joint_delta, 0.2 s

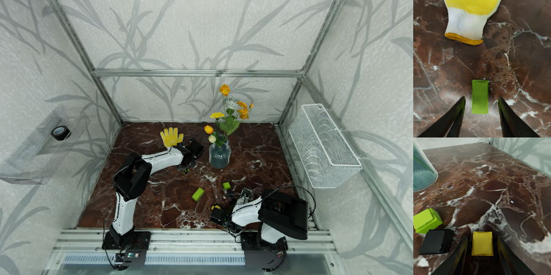R joints 67 88 20 -29 56 98, 178 -232 16, 74 -38 -55, -45 -89 1, 50. L joints -39 120 85 -41 -22 -58, 376 76 37, 39 16 -91, 37 -93 -1, 54. Camera -120 -52 886, 64 0 -77, 1 -100 0

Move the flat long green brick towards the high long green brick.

R500500500500500500501 L501507472533504505499
